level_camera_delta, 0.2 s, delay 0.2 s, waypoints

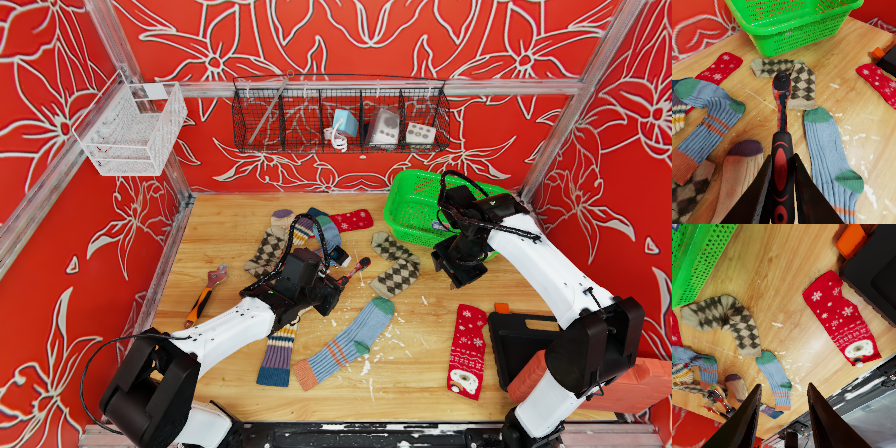R 248 696 439, -8 99 9, 49 12 -86, 45. L -4 756 451, 53 65 54, 71 1 -71, 22. Camera 875, -1 76 65, 100 1 0

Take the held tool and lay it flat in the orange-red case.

R459511504500500503501 L546507464497521500478
